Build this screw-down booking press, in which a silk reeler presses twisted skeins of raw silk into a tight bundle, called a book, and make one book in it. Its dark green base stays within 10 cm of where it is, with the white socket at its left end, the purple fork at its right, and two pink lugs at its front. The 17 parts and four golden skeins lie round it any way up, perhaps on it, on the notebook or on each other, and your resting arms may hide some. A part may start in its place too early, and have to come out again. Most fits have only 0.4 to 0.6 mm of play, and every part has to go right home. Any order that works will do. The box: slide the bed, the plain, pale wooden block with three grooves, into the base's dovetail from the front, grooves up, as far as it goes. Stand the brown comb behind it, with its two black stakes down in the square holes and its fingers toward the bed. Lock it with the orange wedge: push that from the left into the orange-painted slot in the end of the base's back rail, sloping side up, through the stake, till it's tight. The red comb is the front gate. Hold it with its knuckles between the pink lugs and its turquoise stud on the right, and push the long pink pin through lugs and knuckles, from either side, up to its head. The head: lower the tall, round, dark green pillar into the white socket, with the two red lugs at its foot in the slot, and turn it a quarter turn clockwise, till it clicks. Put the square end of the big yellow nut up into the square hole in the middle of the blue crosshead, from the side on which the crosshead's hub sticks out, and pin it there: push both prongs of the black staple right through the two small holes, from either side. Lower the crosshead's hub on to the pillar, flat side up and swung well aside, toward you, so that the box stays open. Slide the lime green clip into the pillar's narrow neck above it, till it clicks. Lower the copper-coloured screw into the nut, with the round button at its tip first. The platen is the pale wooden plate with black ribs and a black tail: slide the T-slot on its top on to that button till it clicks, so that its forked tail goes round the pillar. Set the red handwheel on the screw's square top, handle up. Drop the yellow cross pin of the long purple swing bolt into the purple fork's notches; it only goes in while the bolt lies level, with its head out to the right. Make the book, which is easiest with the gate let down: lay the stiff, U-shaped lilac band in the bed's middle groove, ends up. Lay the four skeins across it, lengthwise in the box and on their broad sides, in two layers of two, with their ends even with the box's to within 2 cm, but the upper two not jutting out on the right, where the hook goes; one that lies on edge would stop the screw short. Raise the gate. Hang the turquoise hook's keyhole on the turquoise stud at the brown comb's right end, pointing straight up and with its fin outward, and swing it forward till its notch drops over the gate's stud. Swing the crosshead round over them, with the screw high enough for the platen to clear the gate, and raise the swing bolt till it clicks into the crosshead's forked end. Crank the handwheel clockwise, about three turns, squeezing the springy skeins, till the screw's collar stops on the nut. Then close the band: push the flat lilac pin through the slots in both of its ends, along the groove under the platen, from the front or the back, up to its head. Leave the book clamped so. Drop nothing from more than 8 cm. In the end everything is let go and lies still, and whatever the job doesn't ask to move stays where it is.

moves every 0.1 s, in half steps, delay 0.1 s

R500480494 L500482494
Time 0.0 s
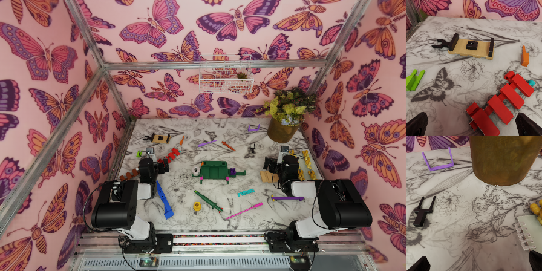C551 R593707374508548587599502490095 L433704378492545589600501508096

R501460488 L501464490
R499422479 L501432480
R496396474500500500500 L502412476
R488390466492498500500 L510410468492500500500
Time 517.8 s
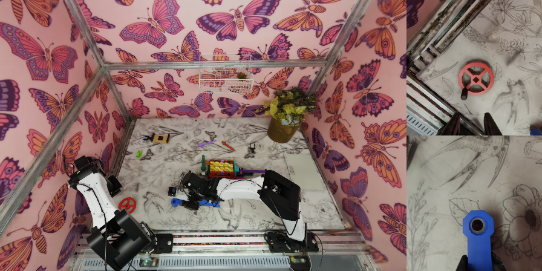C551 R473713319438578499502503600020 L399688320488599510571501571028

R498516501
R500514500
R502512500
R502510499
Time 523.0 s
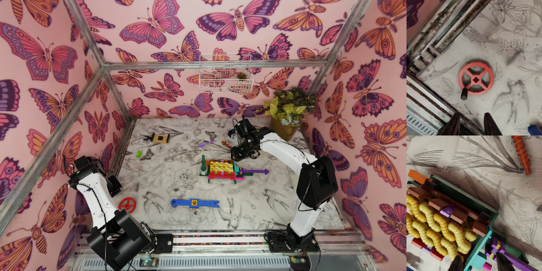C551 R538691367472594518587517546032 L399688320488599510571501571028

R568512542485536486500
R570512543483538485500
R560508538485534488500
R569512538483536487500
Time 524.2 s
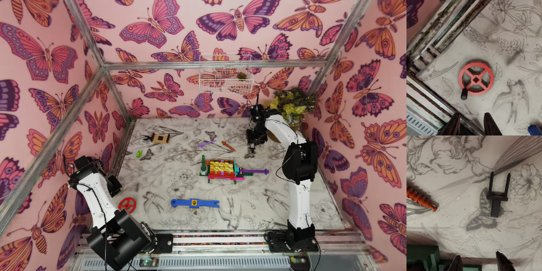C551 R564698392491599512600509497032 L399688320488599510571501571028

R536526505486520490500
R529518501488516491500
R521516497492510492500
R517516492493508494500
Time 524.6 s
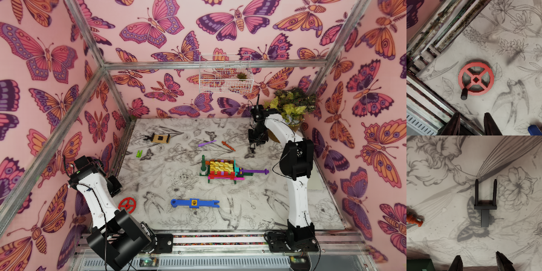C551 R567702395494600508599507490032 L399688320488599510571501571028

R513518489493506494500
R513524489493506494500
R513526491493506494500
R512526493493506494500
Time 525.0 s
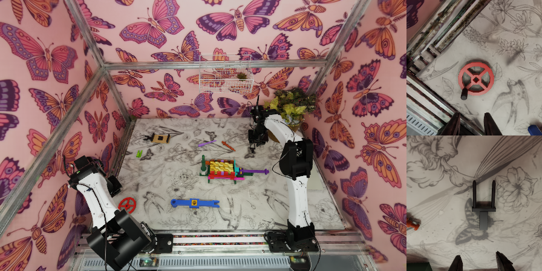C551 R567703395494600507599506489032 L399688320488599510571501571028

R512522493495506495500
R513522491493504494500
R513518489493504494500
R513512491493504494500
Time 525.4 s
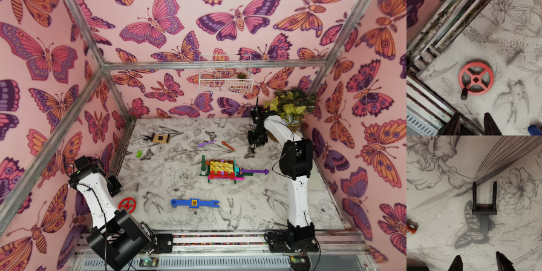C551 R567705395494600508599506489032 L399688320488599510571501571028

R513512491493504494500
R513512489493504494500
R513510489493504494500
R509508490495504497500
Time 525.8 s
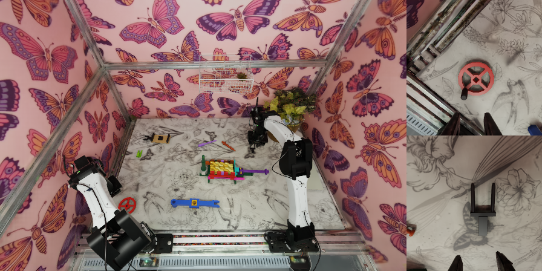C551 R568706395496600508599505488032 L399688320488599510571501571028

R504506491495502497500
R502504492
R501502496
hold
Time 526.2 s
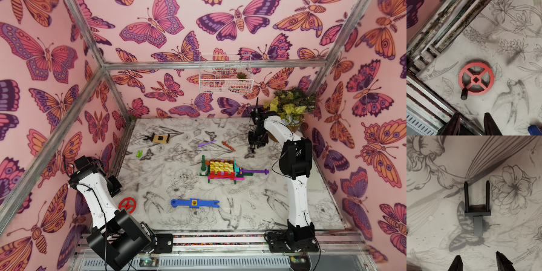C551 R569707394497600506599503487032 L399688320488599510571501571028

hold
R498498501
R498498501
R498498501
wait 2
R500510502
R501524502500502500500
R501534504
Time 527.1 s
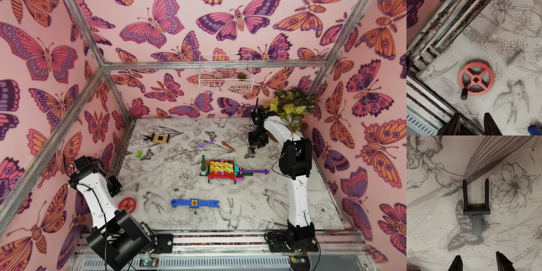C551 R569707394498600505599503487032 L399688320488599510571501571028

R499540506
R498530508
R499530510
R499528510
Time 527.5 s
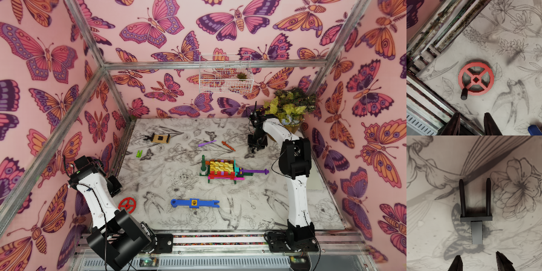C551 R569712393498600504599503486032 L399688320488599510571501571028

R499528510
R500524508
R500522508
R500520508
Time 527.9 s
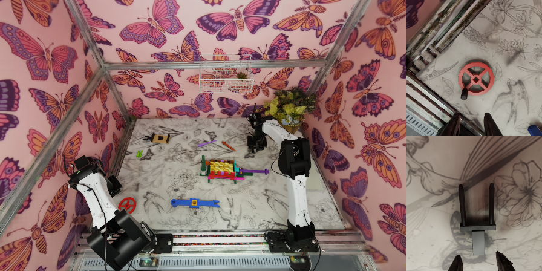C551 R569715394498600504599503486032 L399688320488599510571501571028

R500522506
R501526504
R501522504
R501516504
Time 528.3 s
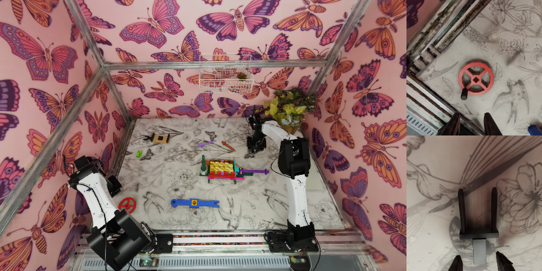C551 R569717394498600504599503486032 L399688320488599510571501571028

R500510506
R500506506
R501506504
R501506502
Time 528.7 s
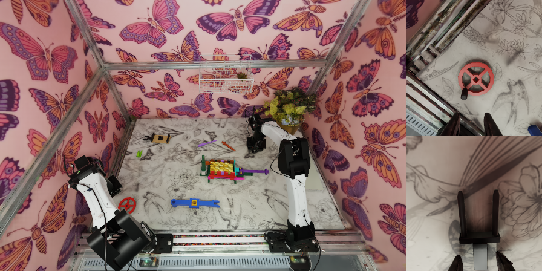C551 R569718394498600505599503486032 L399688320488599510571501571028

R501506502
R501504502
R502504500
hold
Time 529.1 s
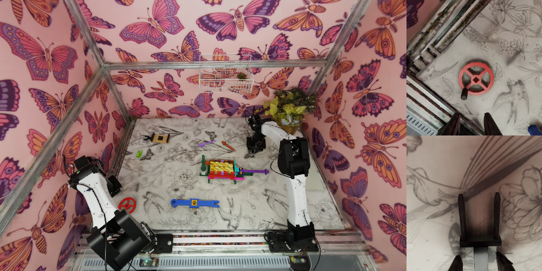C551 R569719395498600505599503486032 L399688320488599510571501571028

hold
hold
hold
hold
R500498500500500500468
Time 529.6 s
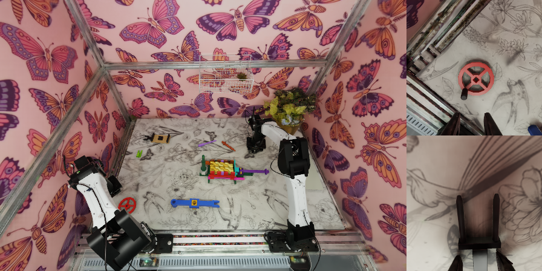C551 R569719395498600505599503486032 L399688320488599510571501571028

R500498500500500500468
R500498500500500500488
R500498500500500500490
R500498500500500500490
